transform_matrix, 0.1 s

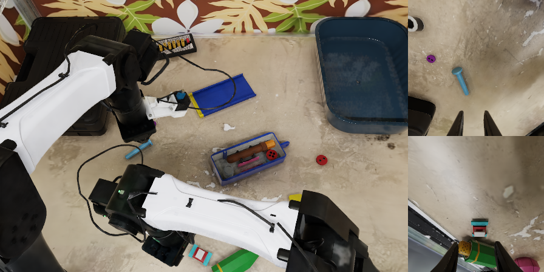R 118 90 61, -13 -20 -97, 89 -45 -2, 43. L 337 193 113, 1 1 -100, -91 -40 -1, 24. Camera 18 24 703, 47 5 -88, 3 -100 -4
right matrix: 0.434 0.892 -0.127 0.118 0.869 -0.452 -0.200 0.090 -0.235 -0.023 -0.972 0.061; gripper: 0.043
left matrix: 0.404 -0.915 0.007 0.337 -0.915 -0.403 0.012 0.193 -0.008 -0.011 -1.000 0.113; gripper: 0.024

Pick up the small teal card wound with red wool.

right matrix: 0.435 0.892 -0.121 0.118 0.861 -0.452 -0.234 0.083 -0.263 -0.002 -0.965 0.057; gripper: 0.044
left matrix: 0.403 -0.915 0.006 0.338 -0.915 -0.402 0.010 0.191 -0.007 -0.010 -1.000 0.114; gripper: 0.023
